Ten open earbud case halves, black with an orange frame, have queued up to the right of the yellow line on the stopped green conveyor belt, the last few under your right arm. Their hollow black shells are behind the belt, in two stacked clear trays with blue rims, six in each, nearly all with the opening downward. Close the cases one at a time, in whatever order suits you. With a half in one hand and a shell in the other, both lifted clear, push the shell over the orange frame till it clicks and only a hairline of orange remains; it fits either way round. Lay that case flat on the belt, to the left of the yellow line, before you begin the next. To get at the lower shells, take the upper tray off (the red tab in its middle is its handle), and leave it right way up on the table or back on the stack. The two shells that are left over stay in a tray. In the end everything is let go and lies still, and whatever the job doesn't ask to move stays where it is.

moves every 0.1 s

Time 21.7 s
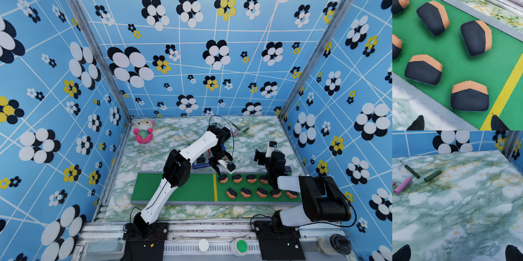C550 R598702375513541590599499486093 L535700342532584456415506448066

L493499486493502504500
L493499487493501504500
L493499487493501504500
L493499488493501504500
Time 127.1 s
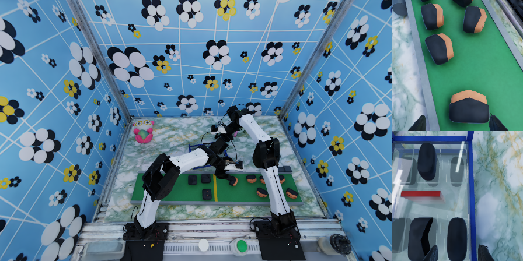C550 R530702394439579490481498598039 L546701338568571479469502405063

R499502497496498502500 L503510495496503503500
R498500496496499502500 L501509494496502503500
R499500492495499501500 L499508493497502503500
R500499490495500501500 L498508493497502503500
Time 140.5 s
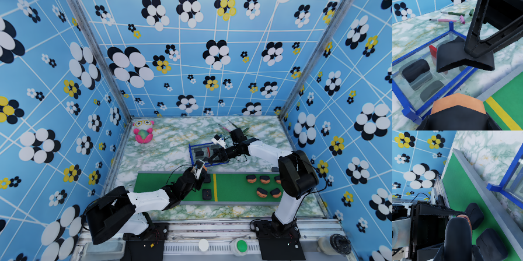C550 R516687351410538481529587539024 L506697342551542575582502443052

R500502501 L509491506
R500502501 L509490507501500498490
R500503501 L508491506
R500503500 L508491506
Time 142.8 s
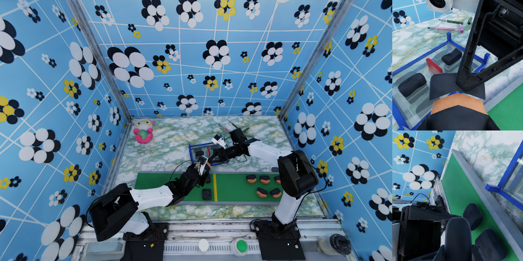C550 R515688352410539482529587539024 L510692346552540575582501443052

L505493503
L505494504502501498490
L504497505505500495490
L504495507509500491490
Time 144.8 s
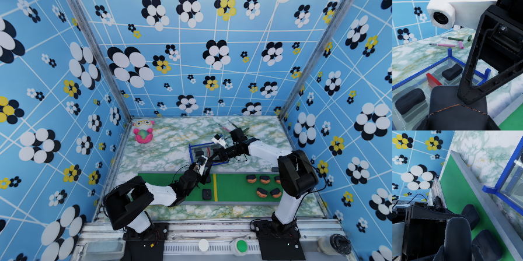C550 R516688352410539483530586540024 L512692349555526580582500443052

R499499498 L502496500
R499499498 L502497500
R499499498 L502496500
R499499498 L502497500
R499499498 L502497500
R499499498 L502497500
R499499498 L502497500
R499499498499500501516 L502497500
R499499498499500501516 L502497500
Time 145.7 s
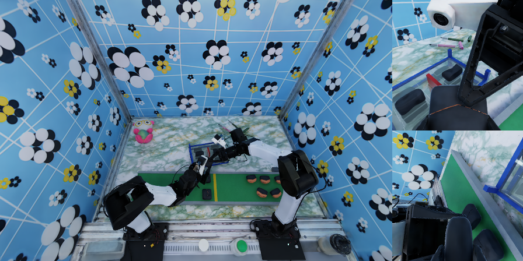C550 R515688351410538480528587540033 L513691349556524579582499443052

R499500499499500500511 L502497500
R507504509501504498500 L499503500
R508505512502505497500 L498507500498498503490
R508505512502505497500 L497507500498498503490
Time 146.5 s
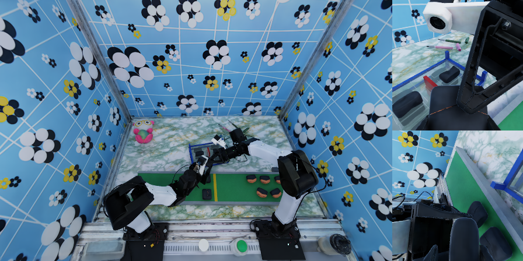C550 R516686351409536480527589537039 L513691349557524579581499442052

R515492521504502495500
R518495518505503493500
R522502510505505488528 L496502494493495502490
R526507506505507484528 L493504488487490504490
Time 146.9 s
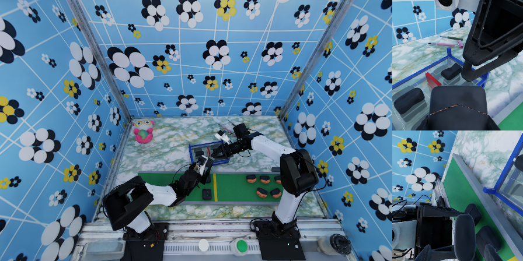C550 R521684356410540483532587538059 L512692348554528579583499444052

R530507504508508480515 L489504478482486504490
R534505502511509478500 L483505471480483504490
R537508498512510477500 L474516466478480506490
R539514495511511475500 L467524463477477508490
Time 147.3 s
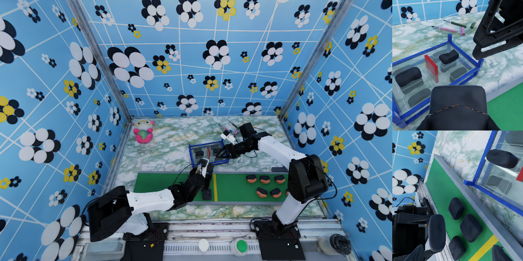C550 R529684355417555494548578540066 L512690339545542579588491454052

R530514498508509479500 L469523474483481508490
R531515498508510479500 L466523474485479507490
R534517498509511478500 L464522472486478507490
R532515498508510480500 L469516475489481505490
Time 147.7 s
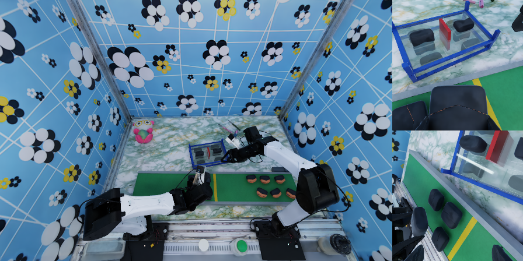C550 R537688351427568502563567540066 L507695329530557576595490470052

R534513500510511479500 L467513473490480506490
R537514499511513478500 L462515472490479508490
R533515498509512481500 L465512477492482508490
R537514498511513479500 L462518476492482512490
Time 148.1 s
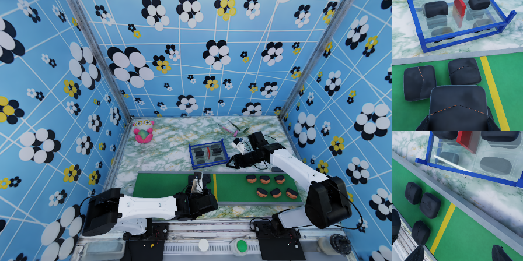C550 R545691347438578513575553538066 L502698320519566573598489484052

R540515500512514477500 L459522475491481515490
R546519495513516475500 L465524482494485514490
R549519494514517474500 L471523490497489511490
R538513501512514479500 L475517498500492508490
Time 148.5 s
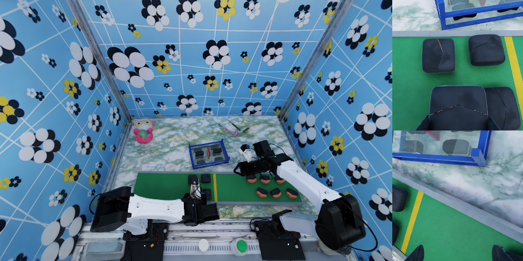C550 R556697341456586525588535532066 L498703314506572569600495496052

R535512502512513480500 L479518500501495507490
R534511504512513481500 L480520501501497508490
R535512500512513481500 L480522501501498508490
R527505505511510485500 L483517501501498507490
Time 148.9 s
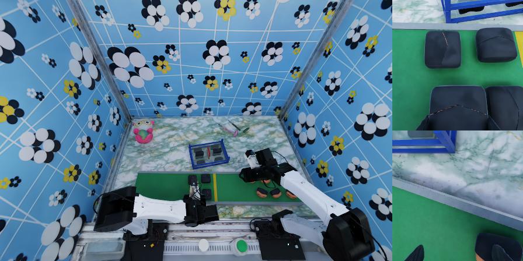C550 R563702338471590534594520527066 L497707314504572569600496499052

R524502508510509487500 L484513501501499506490
R522502508510509488500 L485511501501499506490
R522503505509509488500 L483512500501499507490
R520502505509508489500 L483511500501499508490
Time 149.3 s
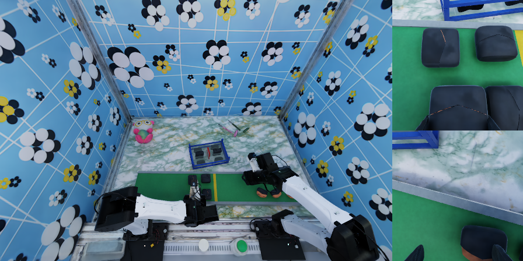C550 R567704336479590539596512523066 L498708314505572569600494499052

R518500507509508490500 L482511500501499508490
R518500507508507490500 L482511501501499508490
R517499507508507491500 L482511501501499508490
R517499507508507491500 L481511501501499508490
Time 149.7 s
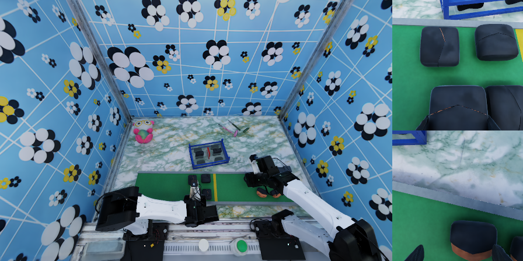C550 R570705335485590542598507520066 L498709314505572569600494499052

R515499508508506492500 L481510500501499508490
R513497509507505493500 L481509500501499508490
R511496510506505494500 L482509501501499508490
R509495510506504494500 L482508501501499508490
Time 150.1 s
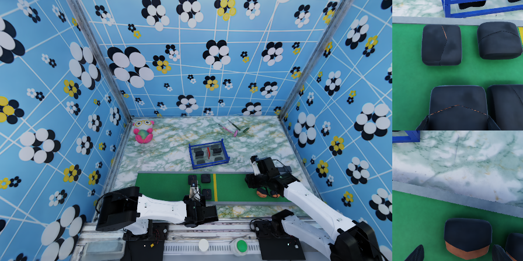C550 R571706334487589543598505519066 L497710314504572569600496499052

R509495510506504494500 L484507501501499507490
R509495510506504495500 L488503501501499506490
R509495510506504495500 L492501502502499504490
R508495509505504496500 L495500501
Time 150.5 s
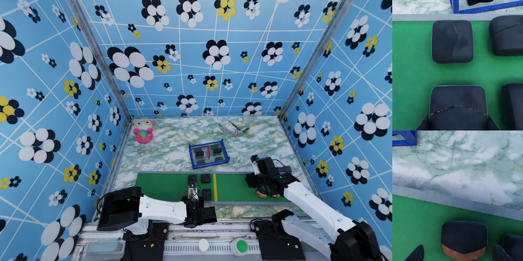C550 R572706335490589545598502518066 L494711314500572569600500499052

R506497507504503496500 L498499501
R504498504503502497500
R502499502
hold
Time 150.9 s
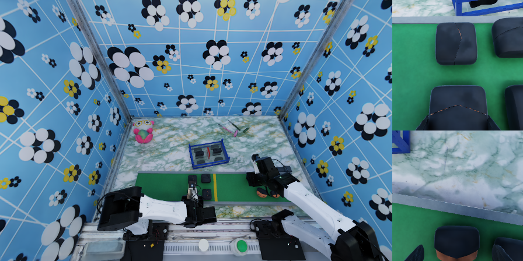C550 R574705337493587548599499516066 L493711314499571570600501500052

hold
hold
hold
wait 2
R498503502 L501500500499500499514
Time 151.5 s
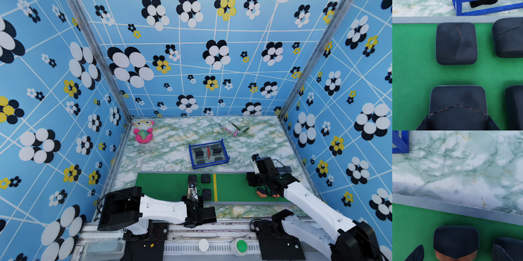C550 R574705337494587549599498515066 L493711314499571570600501500053

R496507506 L501500500499500499511
R496515505 L501494500500500499508
R497522504 L501488499
R499518502 L501480500
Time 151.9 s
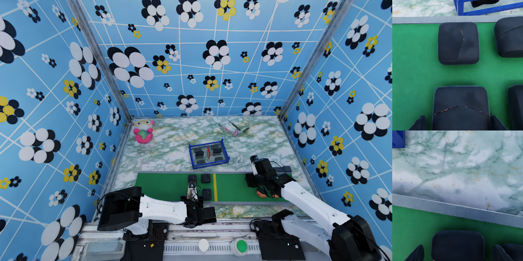C550 R573710337494588547599498516066 L492711314498571570600503500063

R498510504 L503474500
R498503506 L504473501
R498502505 L502477500
R499504502 L500482500
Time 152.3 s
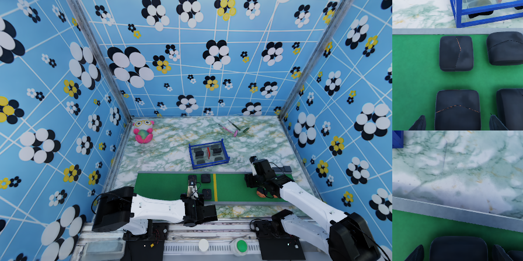C550 R573711338493587549599499516066 L493705314499571570600501500063

R500504501 L500484500
R500505500 L501484500
R500504500 L502484500
R500505500 L502484500
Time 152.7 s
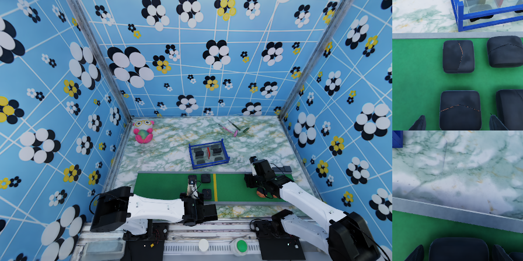C550 R573712338493587549599499516066 L493702314498571570600503500063

R500505500 L502487500
R500506500 L502490500
R500505500 L503492500
R500503501 L503493500
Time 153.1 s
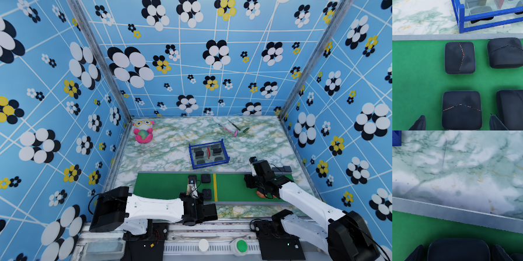C550 R573713338493587549599499516066 L492701314498571570600503500063

R500502501 L504493500
R500502500 L504493500
L504493500
L502496500
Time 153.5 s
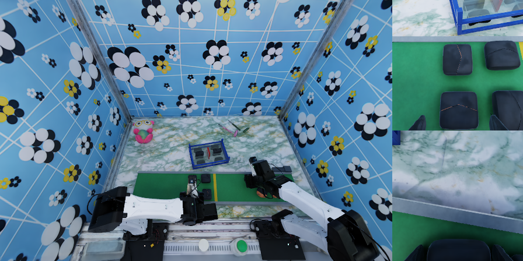C550 R573713338494587548599499516066 L493699314499571570600501500063

hold
hold
hold
hold
R499500501500500501472
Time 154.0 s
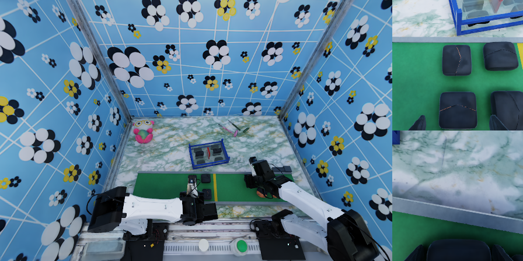C550 R573713338494587548599499516060 L493699314499571570600500500063

R499500500500500501472
R499500500500500501485
R499500500500500500487
R500500500500501500487
R500500500500501500487
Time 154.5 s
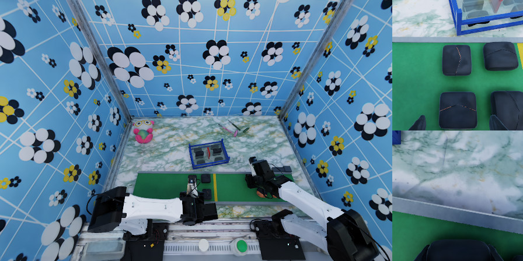C550 R573713338493587548599499516052 L493699314499571570600500500063

R501494500
R501489501
R501479501
R500470501
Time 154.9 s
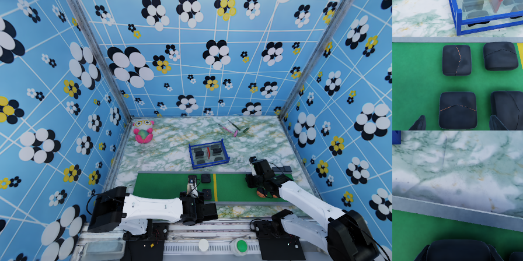C550 R573711338493588548599499515052 L493699314499571570600500500063

R492468501501494500490
R486474498499488499490
R478484492497480498490
R472489490496475498490
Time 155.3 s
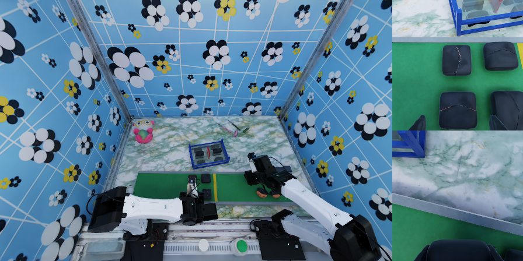C550 R568704339488587548597500525052 L493699314499571570600500500063

R469493490496472498490
R467494490497471498490
R465494491498470499490
R464494492499469500490
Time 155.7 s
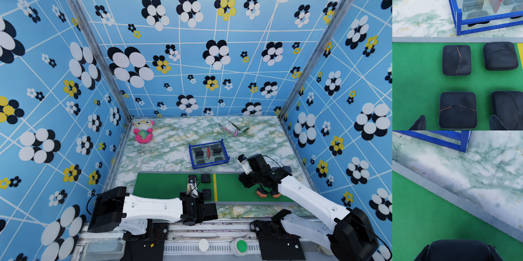C550 R559704336478589539586499550052 L493699314499571570600500500063

R463494493500469501490
R463495493501469501490
R461495494502469502490 L505498499494506504500
R460496496503469503490 L510496499490512507500
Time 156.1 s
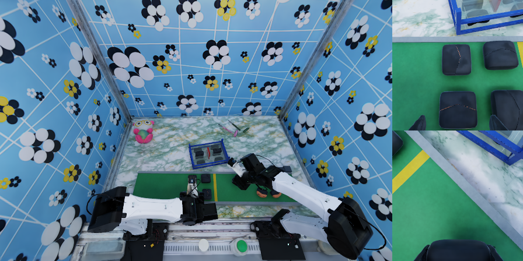C550 R549705333468590529569501573052 L493699314500572569600502498063

R461499496504470504490 L516493499485517508500
R461502495504470504490 L521489501482520508500
R464504495504472505490 L521489502481523508500
R466505496503473505490 L520490501480526508500
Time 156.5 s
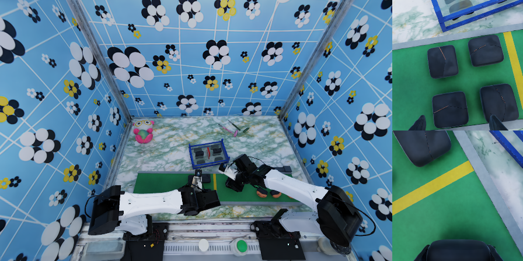C550 R540709331460590520547501588052 L498695316504582558598507483063

R475505499503481505490 L516492500481528508500
R482505501503487504490 L514493498481529507500
R488502501503492504490 L509493496481530506500
R492504499502495503490 L506492495482530505500
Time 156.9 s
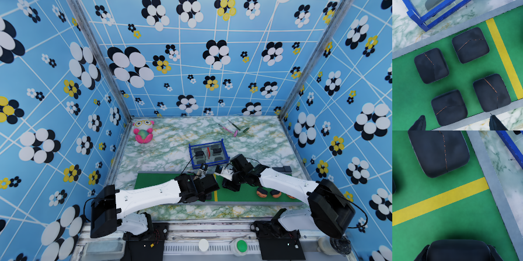C550 R536711332456588518538500593052 L499692318509591541591509460063

R495504496501496502490 L501491493484531502500
R496505495499496501490 L499488492485532500500
R496503495499496501517 L497483494489533495500
R497502495499496501517 L498478496492534491500
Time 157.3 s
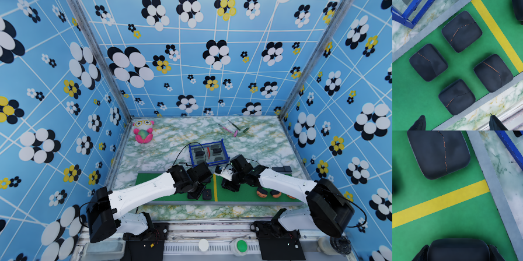C550 R536712332455588518537499593062 L495690318516595526579503438063

R497495495499497501513 L505474501495534487500
R498490494499497500500 L512472504497534486500
R498475495 L529470507498533484500
R498460496 L543467508500533483500
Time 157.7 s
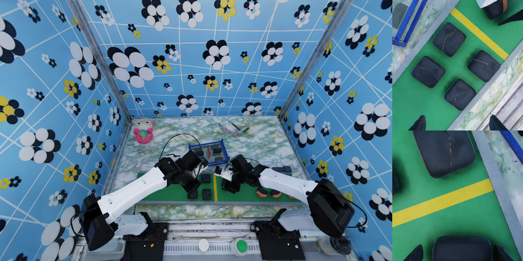C550 R535710331456588517536500593068 L496683321531594517560494420063

R498457508497494502500 L553472505501531483500
R500467515493491502500 L557479502502527483500
R504482514489489501500 L553482500503522483500
R503494517488484499470 L557487499505522482500
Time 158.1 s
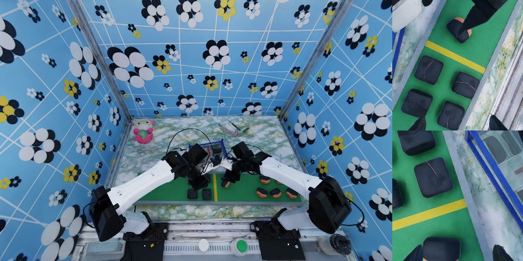C550 R534699340452587513531503595061 L508680322542590508540489409063

R498495519490478499470 L560490499506522481500
R496493517493479500485 L554491501506519482500
R492494518496480499500 L551496503505519483500
R489496518496481498500 L548499503506520483500
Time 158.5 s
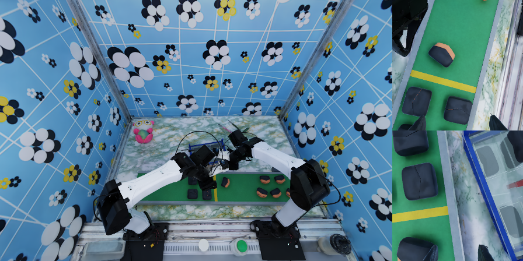C550 R532698351452588501514506599039 L519682321551586503524489404063

R488497520497483498500 L545502502505521484500
R485500521497485498500 L541506503505522485500
R484501519497487498500 L537511505504523486500
R481501520497487498500 L534514506504523486500
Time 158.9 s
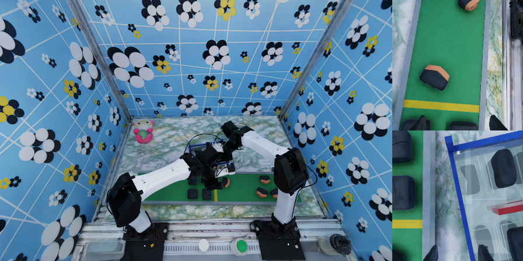C550 R525698362454589497501504600039 L527688322556583495507490401063

R477503519497488499500 L530516508504523486500
R474504516497489499500 L527515513504522486500
R472504512497489499500 L524515514504522486500
R478503504496491499500 L522509511504518487500
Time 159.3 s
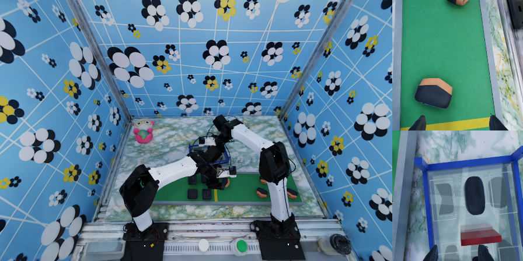C550 R516700373454589496491500600039 L531698325557581486490490401063

R482503500496493500500 L521503511504517486500
R486503498495494501500 L521497512504515485500
R485503499496494501500 L520497513504514485500
R485504498496495501500 L518499511503512487500
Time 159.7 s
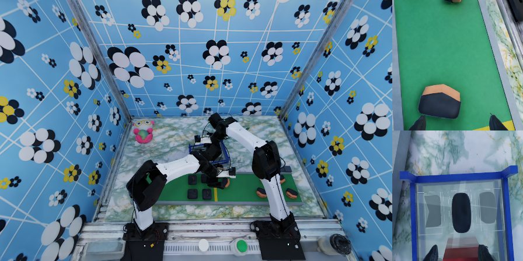C550 R511701377453588495487498599039 L532702328559579482479493402063

R487504495495495501500 L517497509502511488500
R490502493495496501500 L517495508502510488500
R491501494496496501500 L516494508502509488500
R492501493496496501500 L515495508501508489500
